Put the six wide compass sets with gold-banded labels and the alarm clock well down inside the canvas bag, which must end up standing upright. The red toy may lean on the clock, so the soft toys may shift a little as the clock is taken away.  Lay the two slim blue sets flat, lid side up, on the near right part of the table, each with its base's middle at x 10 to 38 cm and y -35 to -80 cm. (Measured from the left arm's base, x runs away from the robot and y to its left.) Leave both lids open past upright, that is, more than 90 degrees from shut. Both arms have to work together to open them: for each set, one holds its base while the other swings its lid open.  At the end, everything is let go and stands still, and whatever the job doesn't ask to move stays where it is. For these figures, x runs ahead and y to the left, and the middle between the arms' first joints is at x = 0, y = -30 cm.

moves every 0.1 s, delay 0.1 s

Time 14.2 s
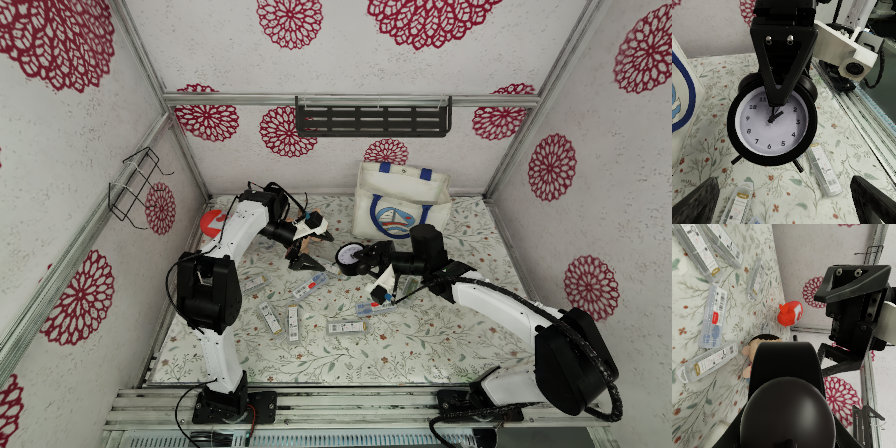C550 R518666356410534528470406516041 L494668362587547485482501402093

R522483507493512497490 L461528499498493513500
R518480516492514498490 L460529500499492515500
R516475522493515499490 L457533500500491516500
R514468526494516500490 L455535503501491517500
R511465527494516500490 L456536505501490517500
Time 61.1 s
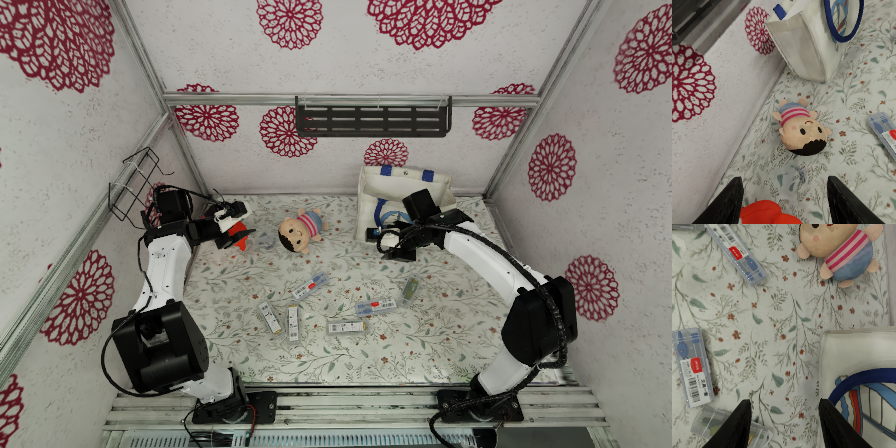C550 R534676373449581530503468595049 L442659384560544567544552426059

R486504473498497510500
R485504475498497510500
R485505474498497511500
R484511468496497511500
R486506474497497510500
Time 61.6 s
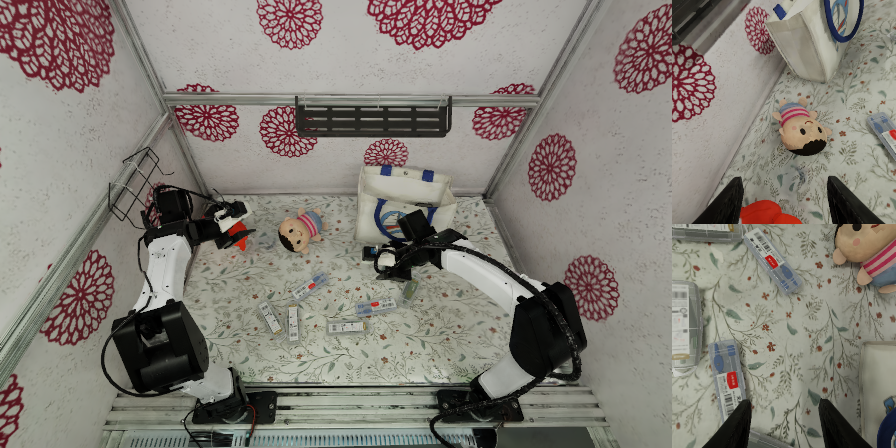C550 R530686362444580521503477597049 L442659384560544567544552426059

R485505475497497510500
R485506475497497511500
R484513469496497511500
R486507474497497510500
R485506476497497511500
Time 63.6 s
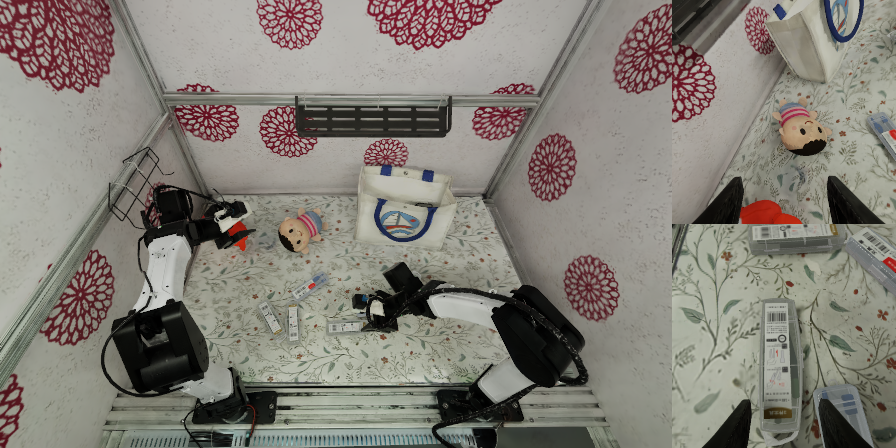C550 R519708336431572499497498600049 L442659384560544567544552426059

R498497495499498504500
R499497494499498503500
R499497495499498503500
R499498495
R499497497
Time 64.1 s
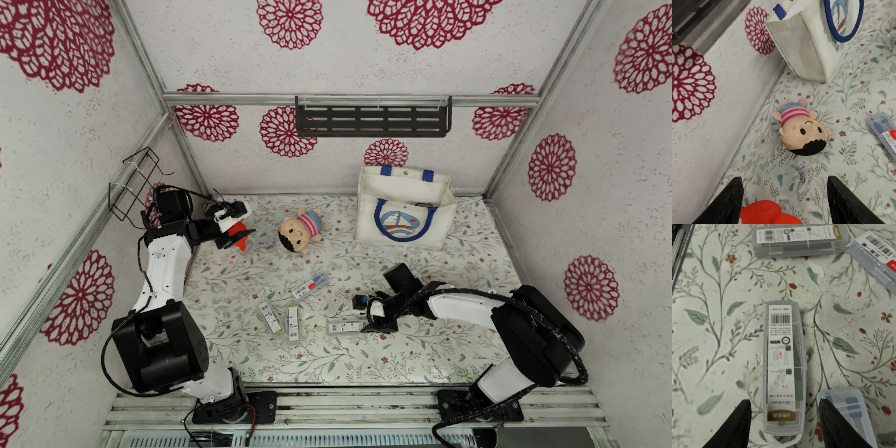C550 R519708335430571498496499600049 L442659384560544567544552426059

R499497499
R499497500
R500497501
R500498501
R500498501
R500498501
R500498501
hold
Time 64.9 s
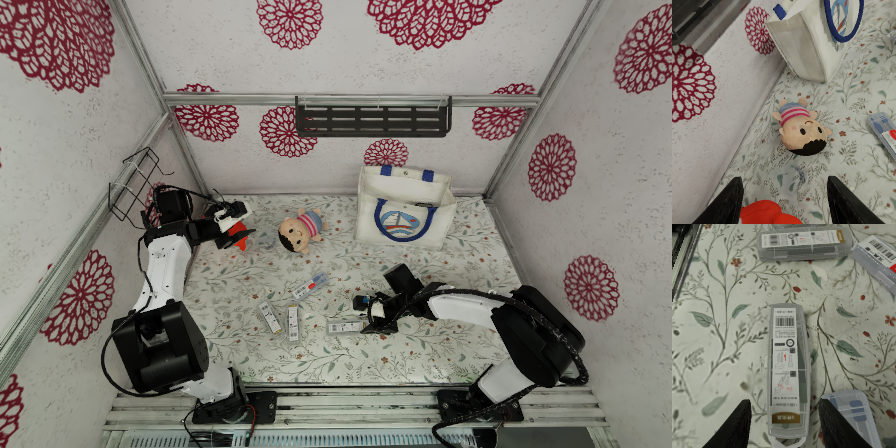C550 R519708334428570497495500600049 L442659384560544567544552426059

hold
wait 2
R500508501
R500515501
R500522501500499500500
R500528501
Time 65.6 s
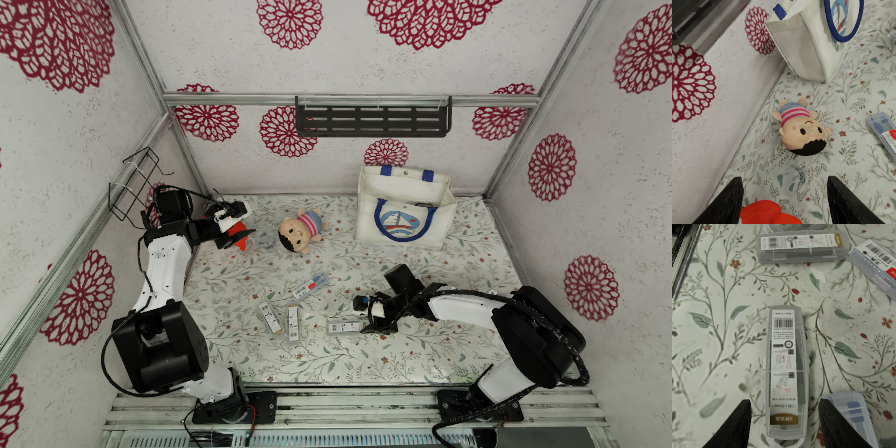C550 R519708335428569498495498600049 L442659384560544567544552426059

R500530501
R499529501500498500500
R498519502
R498512501
R498505501
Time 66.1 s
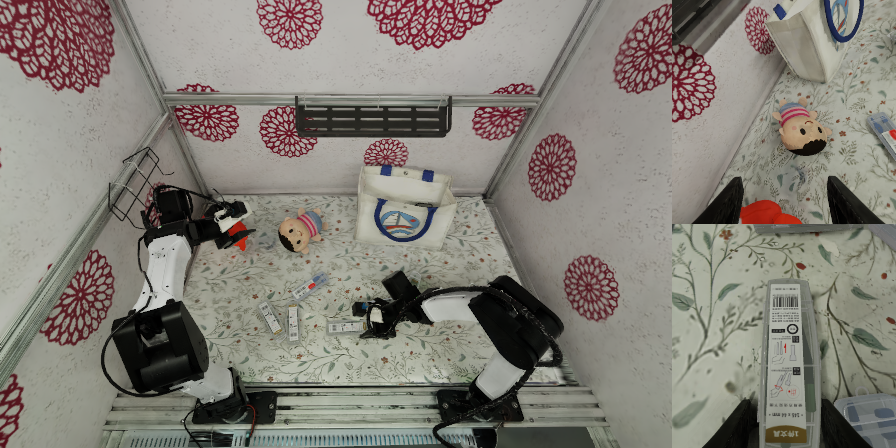C550 R519717335429570496495500600049 L442659384560544567544552426059

R499505499
R501506498499499499460
R501507498498499499460
R501507498498499499461
R502506498498499499461
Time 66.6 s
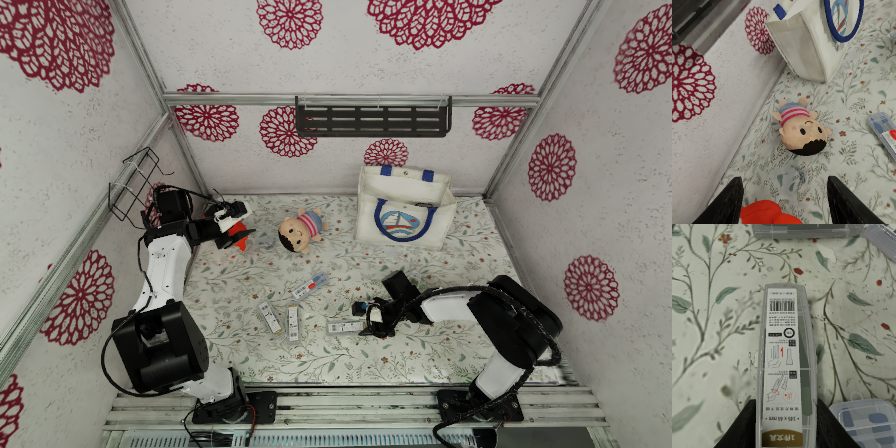C550 R518717335427569497494498600040 L442659384560544567544552426059

R503507498498500498461
R503507498498501497490
R504507498499501497490
R504493499499501496490
R505479499499501496490
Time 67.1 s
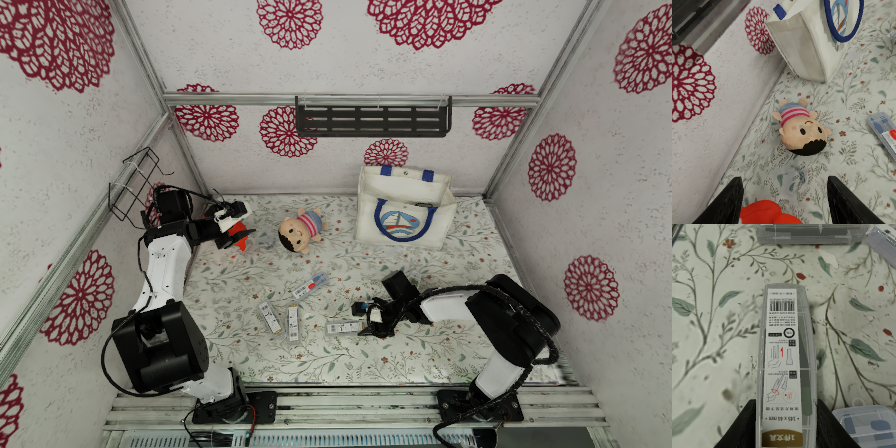C550 R518717335426567496492498600040 L442659384560544567544552426059

R506460503501502496490
R506440509505502498490
R507427524512504500490
R510424536516506500490
R517430543518508497490
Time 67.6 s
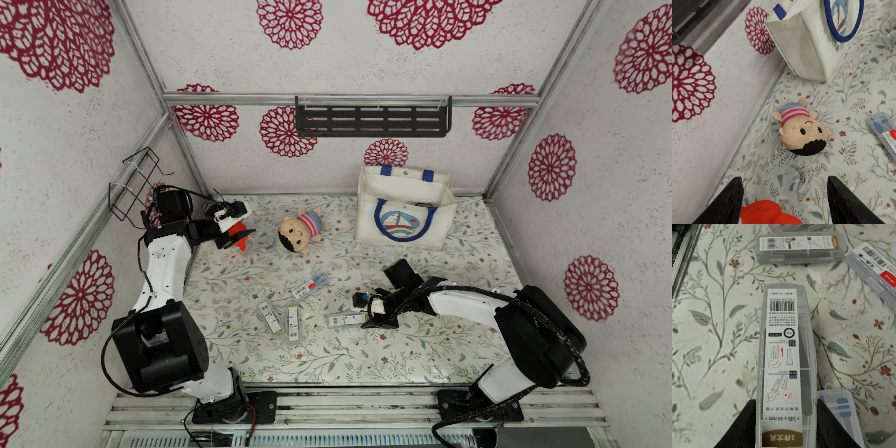C550 R519703338429571499494496600040 L442659384560544567544552426059

R521436545518508495490
R522436545518508495490
R522433545519507495490
R522429544520507495490
R521427543520507495490
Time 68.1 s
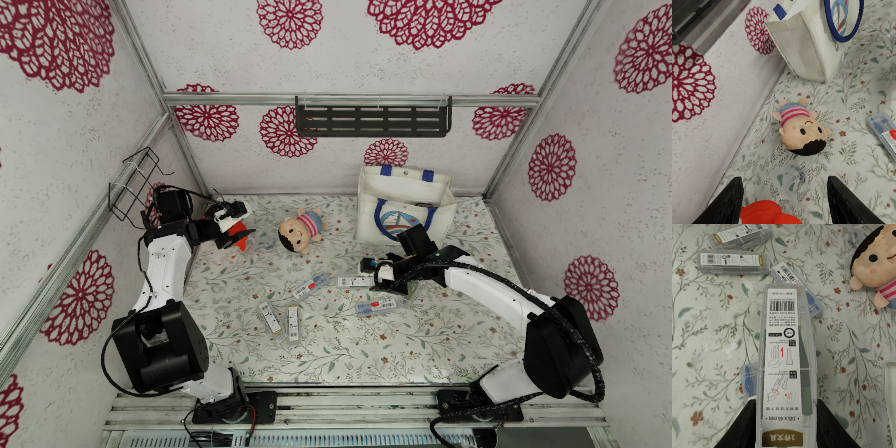C550 R526682356435573520503477597040 L442659384560544567544552426059

R521430544520507495490
R521434545519507494490
R522440548517508493490
R523443550517508493490
R524444553518508493490
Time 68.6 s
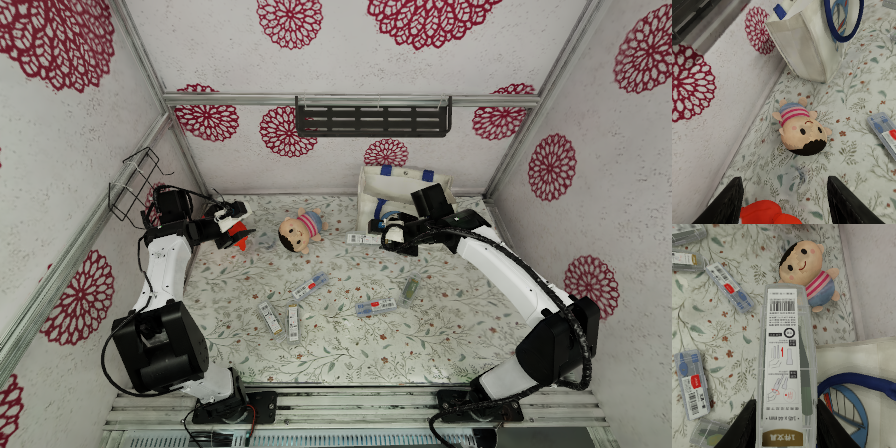C550 R532659374442571540509456589040 L442659384560544567544552426059

R525444554518508492490
R520455542516506494490
R515466528512505495490
R512476515509503497490
R509476512508503498490
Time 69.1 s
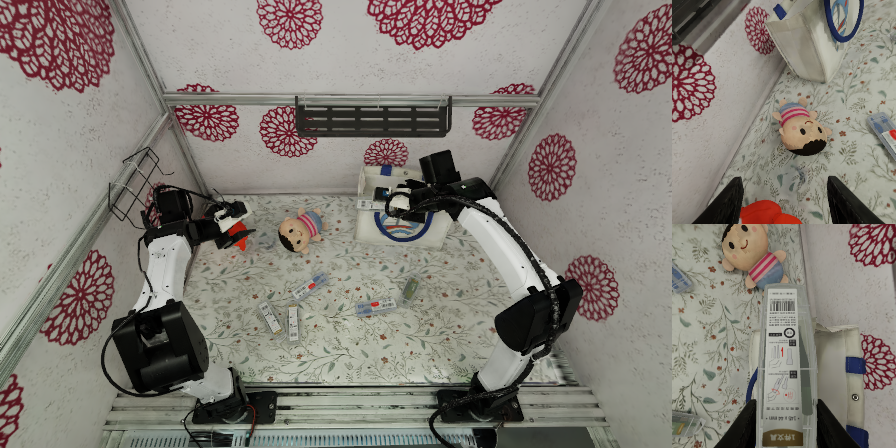C550 R538647391452569554510443582040 L442659384560544567544552426059

R508474512509503499490
R507473512509503500490
R507473511509502500490
R507473512509502501490
R507474511509502501490
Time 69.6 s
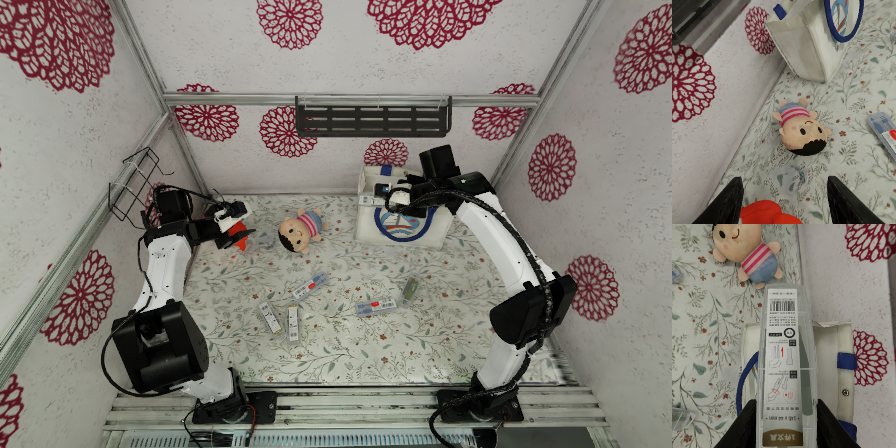C550 R539646394455569556509441580040 L442659384560544567544552426059

R505476508508502501490
R504477506508502501490
R503477504508502502490
R503477504507502502490
R503476504507502502490
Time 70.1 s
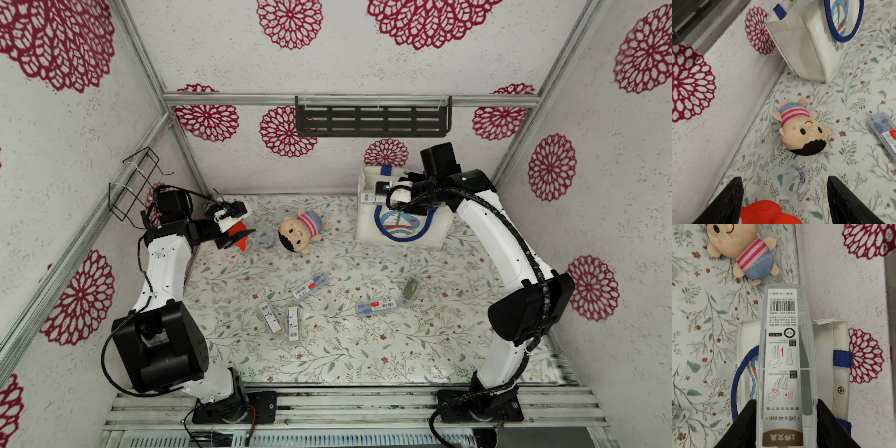C550 R540645396456569557508440580040 L442659384560544567544552426059

R503476504507502502490
R502479503507502502490
R502486502505501502490
R502489501504501502490
R501490500503501502490
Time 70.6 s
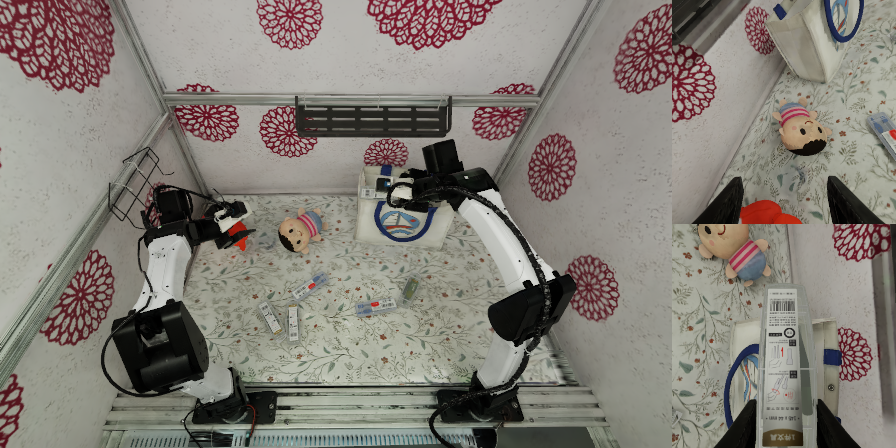C550 R541642397456567560509437577040 L442659384560544567544552426059

R500491499503501502490
R500492498
R500495497
R500499498
R499504499
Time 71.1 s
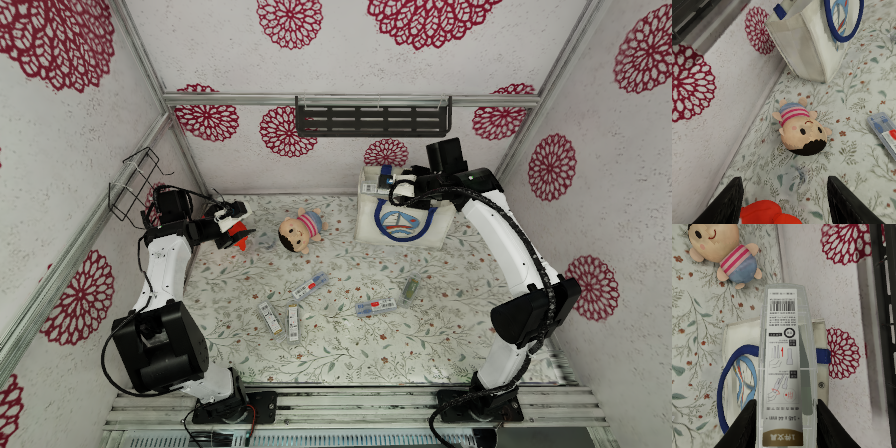C550 R541639396455564563511434575040 L442659384560544567544552426059

R499505501
R499505501
R499504501
R499504501
R499504501
R499504500
R499504500
R499504500
R503499514502500497490
R508494529505502494490
R509492533506502493490
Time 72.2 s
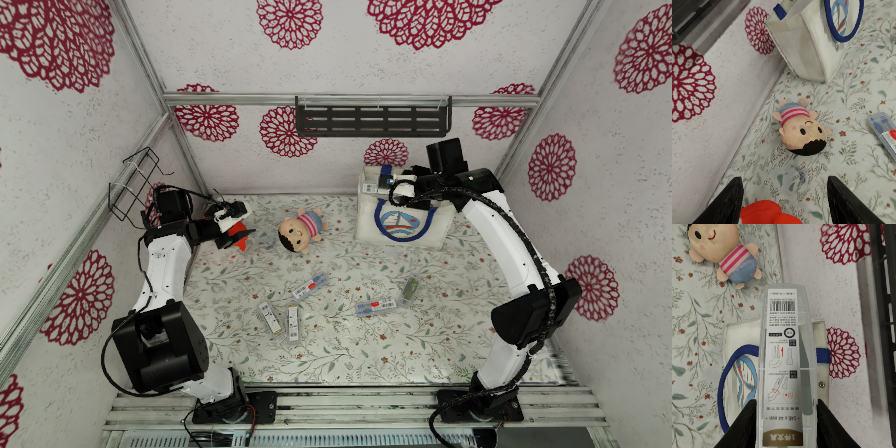C550 R541638398456563563512434574040 L442659384560544567544552426059

R515496538506502491490
R519501537506501489490
R518502534505501489490
R516516531502499489490
R513527528499497488490
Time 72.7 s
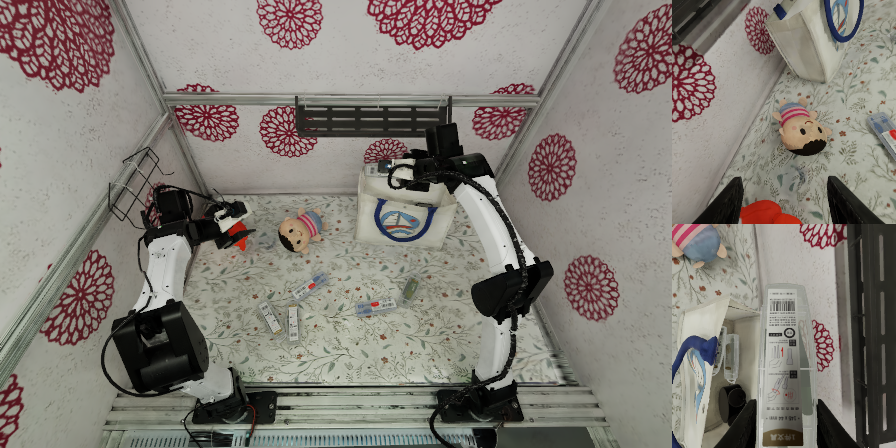C550 R545637413463561570508427568040 L442659384560544567544552426059

R512532526498496488490
R512537525497495491490
R513540522496495493490
R513538522496494496490
R508528518498494498490
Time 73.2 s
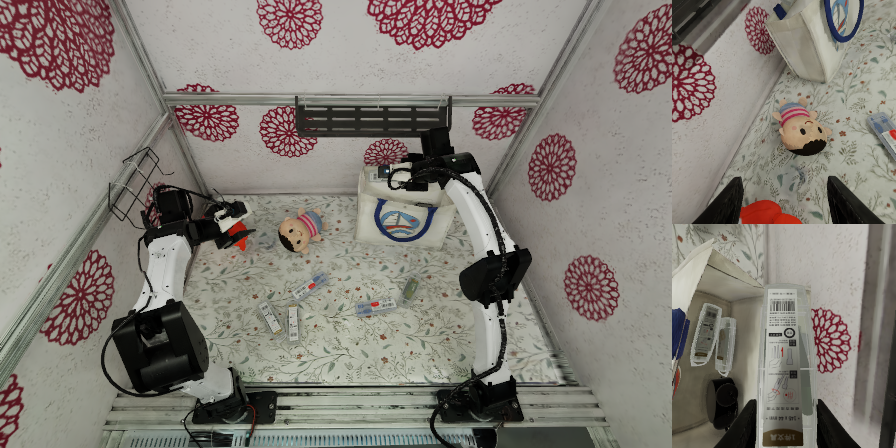C550 R549651423467567566499429571040 L442659384560544567544552426059

R506529517497495502490
R505530516496495506490
R505534518495495509490
R504532515495496508490
R503540510490498509490
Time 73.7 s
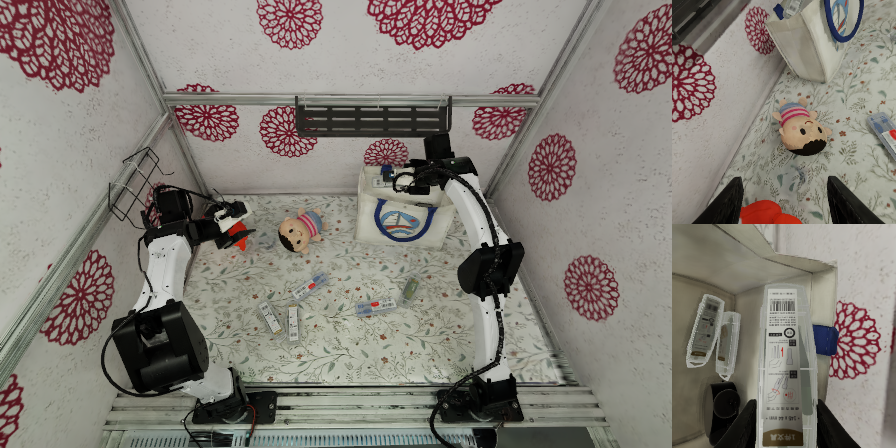C550 R553662430464570562500433575040 L442659384560544567544552426059

R499541505487500511490
R497536503488501512490
R497540500486503510490
R497541497485504508490
R497540495485504507490
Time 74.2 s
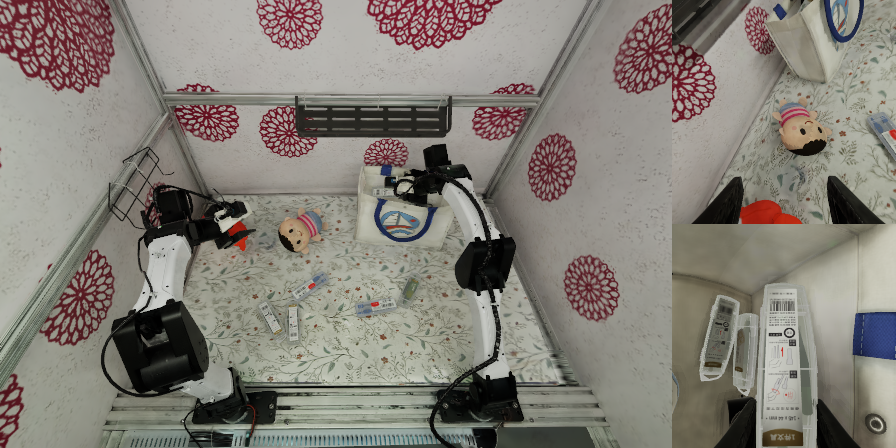C550 R555676432459574554508444583040 L442659384560544567544552426059

R496547495485503503490
R495550495486503500490
R496538495490502499490
R497534496492501497490
R496532497494501495490
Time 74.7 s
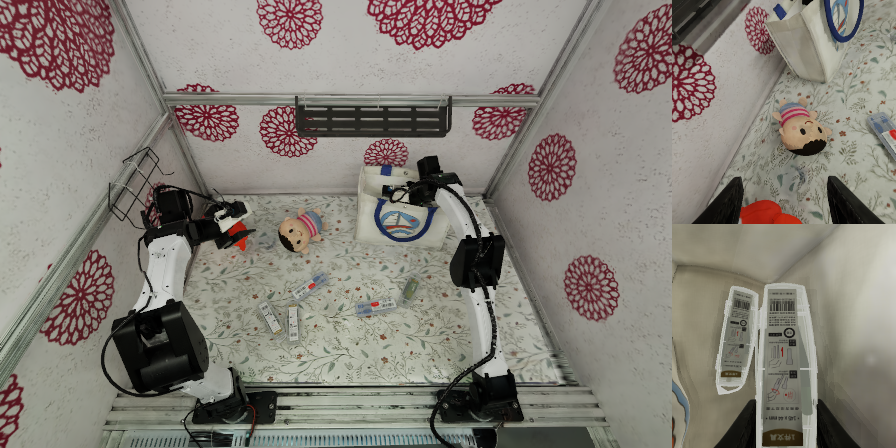C550 R555691433460580546513456589040 L442659384560544567544552426059

R495527498495500495490
R495523498495500497490
R497514498497500498514
R499506498498500499510
R499502497498499499510
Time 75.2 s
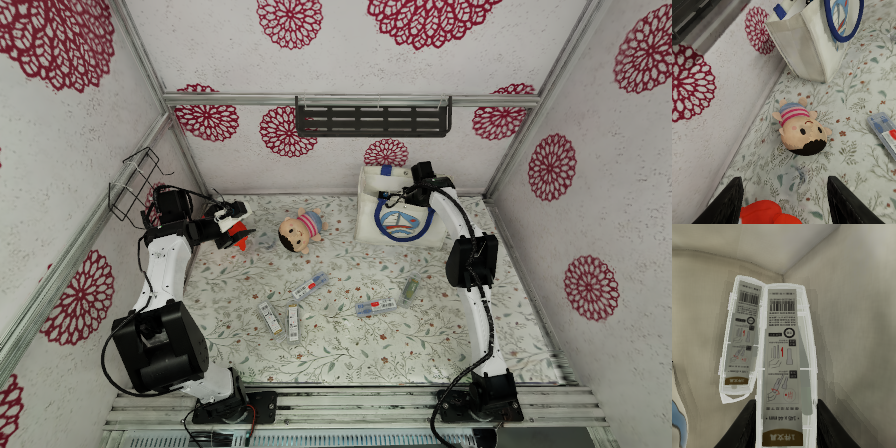C550 R554698433464583543512459590045 L442659384560544567544552426059

R498502497
R498503497
R499509495497499499500
R501496493498499503500
R503478492501498506500
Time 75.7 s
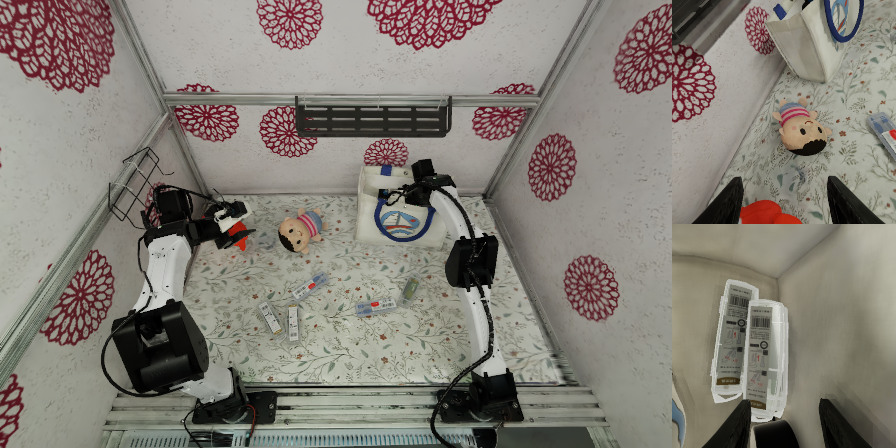C550 R554696433464582544512458590050 L442659384560544567544552426059

R503451496508496507500
R502422500516493508500
R503420503517494507500
R501414502522492502500
R499415502524491497500
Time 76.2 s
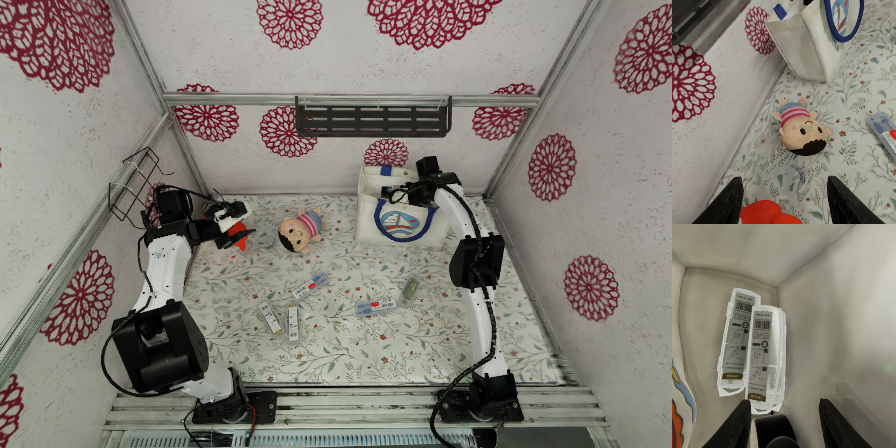C550 R554689432459579545511455589050 L442659384560544567544552426059

R494412495525491491500
R496429495521494492500
R493424490521495489500
R489420479518500490505
R489416469516504491505
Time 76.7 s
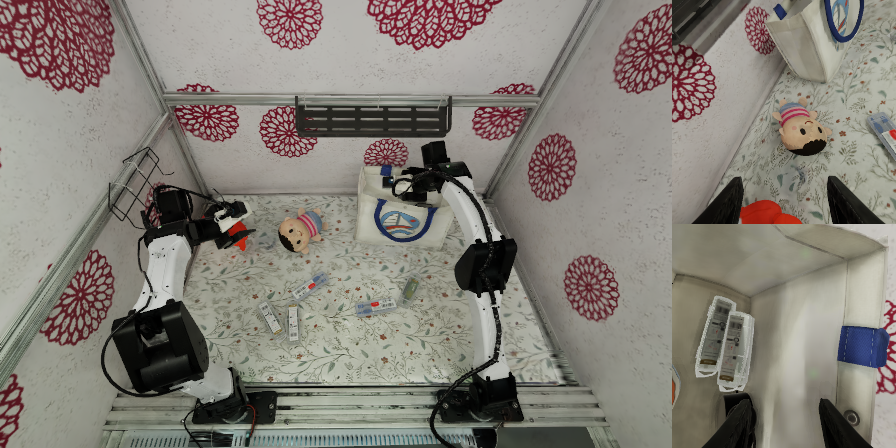C550 R552669430462573557500439579051 L442659384560544567544552426059

R493430473513504495500
R501447482510504498500
R508470492505504499500
R511488498502504499500
R509491500501503500500
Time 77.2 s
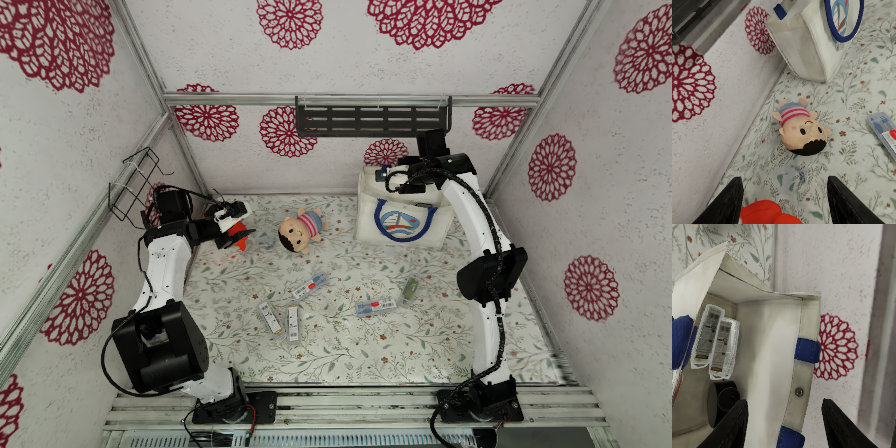C550 R546652422466569565495430572054 L442659384560544567544552426059

R508492501502503501500
R506491501502502501500
R505492501502502501500
R502491500
R500492500
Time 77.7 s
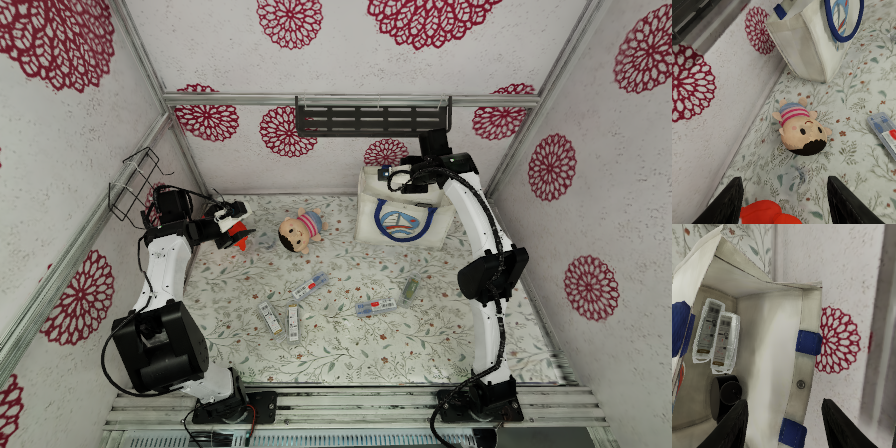C550 R549652422468569565497431572054 L442659384560544567544552426059

R499492499
R499492499
R499492500
R499492499
R499493499
R499493499
R499495500
hold
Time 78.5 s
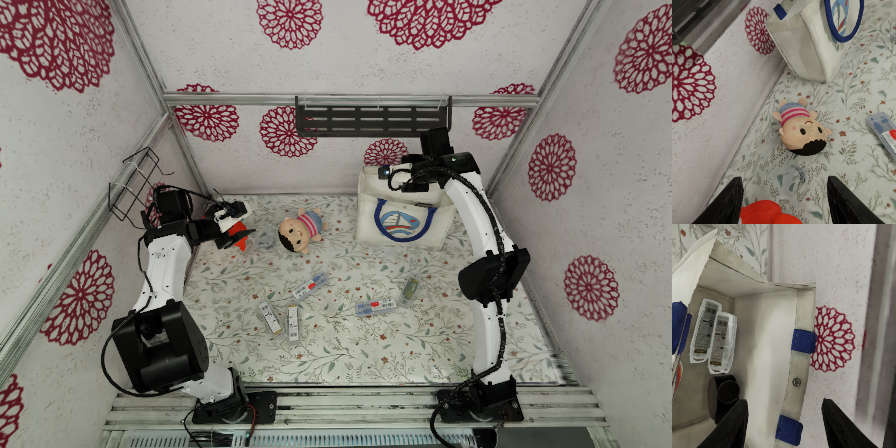C550 R549650422468568566498430571054 L442659384560544567544552426059

R499503501
R499503501
R499503501
R499503501
R499503500
R500506500
R500506500
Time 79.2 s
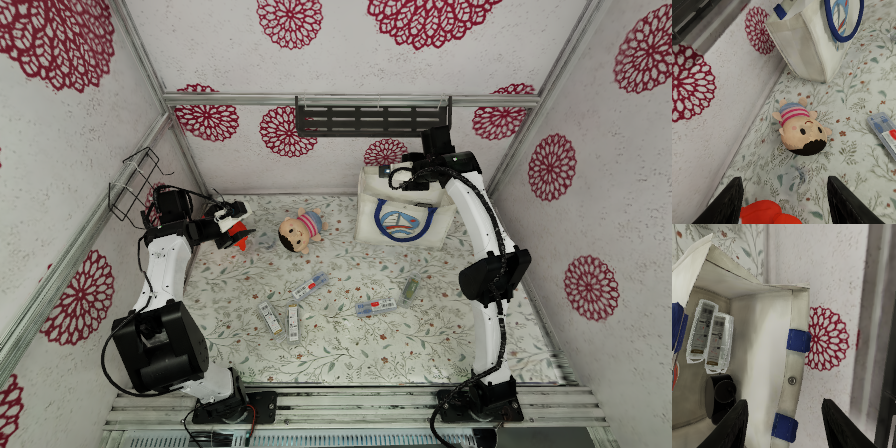C550 R549648422468567567498429570054 L442659384560544567544552426059

R499506500
R499498487498506502500
R498490473497513505500
R501485463497520509500
R499472460502523512500
R501473463504526514500
R505482467503527515500
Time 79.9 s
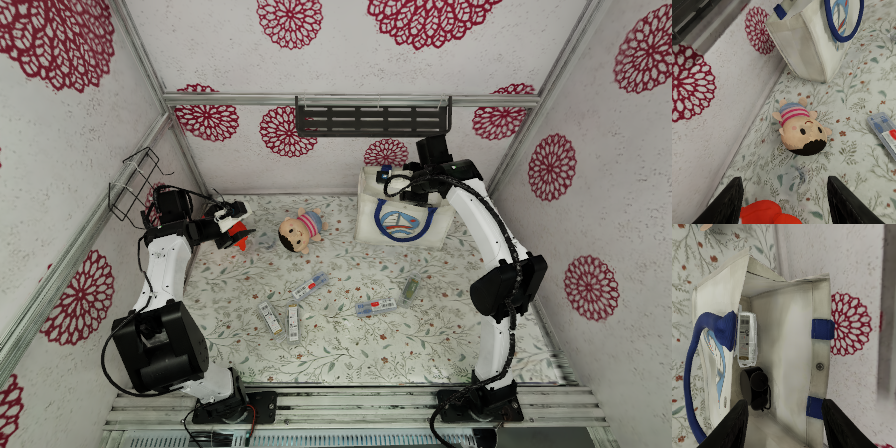C550 R548649411475570567514435574054 L442659384560544567544552426059

R506496471502528515500
R506506472500528515500
R506512472501528515500
R506512472502528515500
R506514472503529515500
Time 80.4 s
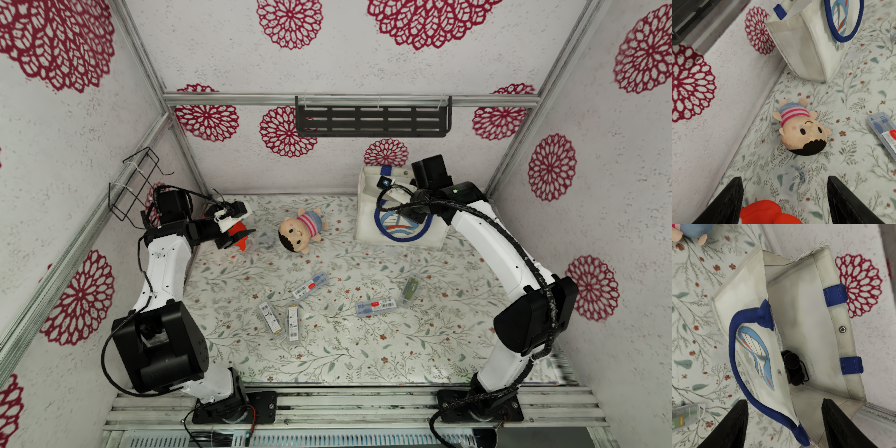C550 R549652397487570570546441567054 L442659384560544567544552426059

R506514474503529516500
R507518476503529516500
R508522477503529516500
R508525478503529515500
R508525480503529515500
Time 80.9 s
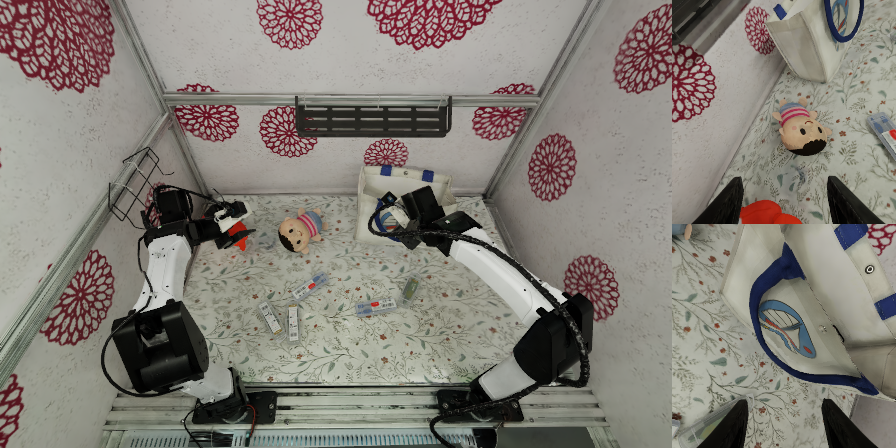C550 R551662385499571571573452549054 L442659384560544567544552426059

R508525482503530515500
R509526483503530515500
R509527483503530515500
R509528482503529514500
R509529483503529514500
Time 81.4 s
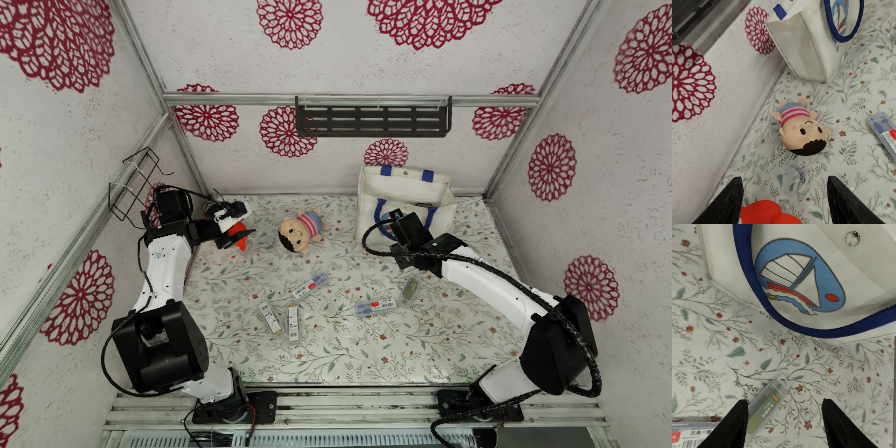C550 R553676377511573567591465523054 L442659384560544567544552426059

R509529483503529514500
R509531483503530513500
R509533482502530513500
R509537482502530512500
R509540482500528510500
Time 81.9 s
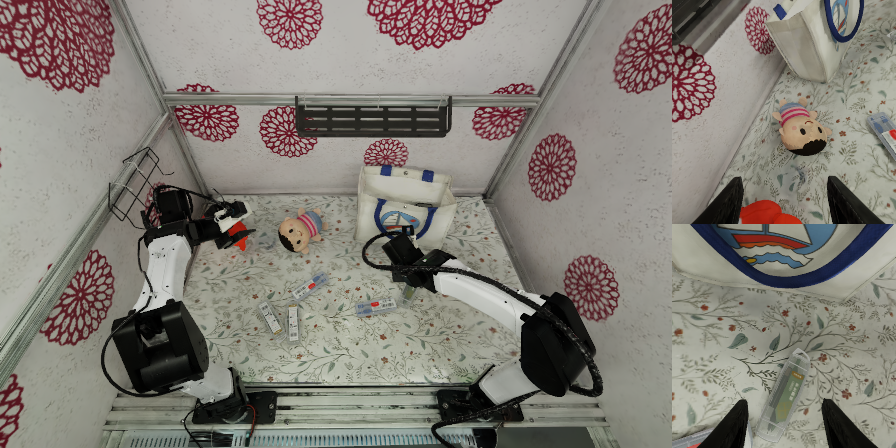C550 R556688369519576562598482491054 L442659384560544567544552426059

R508531487500522506500
R507526489501519505500
R507522490502518504500
R508523488501516503500
R509523489500514501500
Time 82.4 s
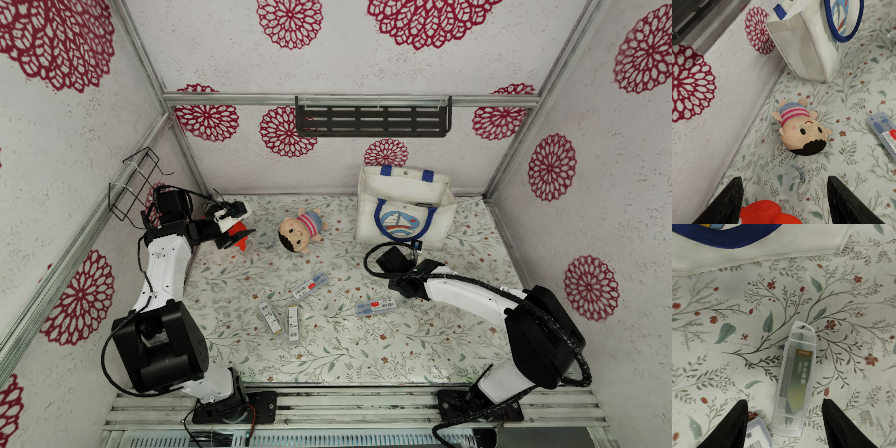C550 R557699364525579555594494467054 L442659384560544567544552426059

R509516492500510500500
R508514493500509499500
R507513493500507498500
R507515492499507498500
R508516491498507497500
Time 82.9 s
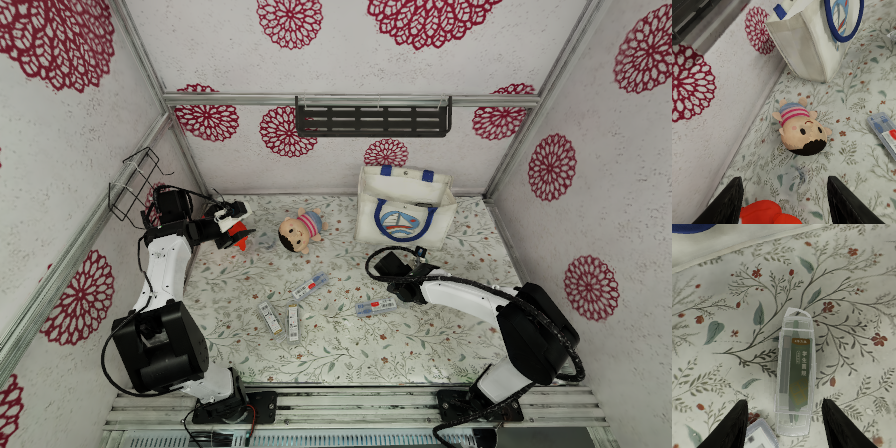C550 R558703362527581553590499456054 L442659384560544567544552426059

R509515492498507497500
R508515491498506497500
R509513491499505496500
R508511492499503496500
R508508494499502495500
